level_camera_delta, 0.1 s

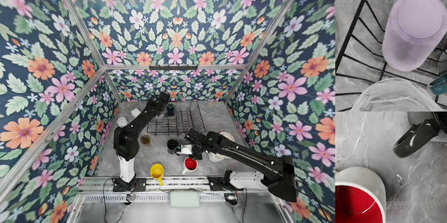R 138 664 198, -23 97 6, 2 -5 100, 35. L -77 614 509, -15 81 57, 94 -6 33, 70. Camera 801, 0 77 63, 100 0 0

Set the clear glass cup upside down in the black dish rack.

R509508494497499494501 L490514496496498507460
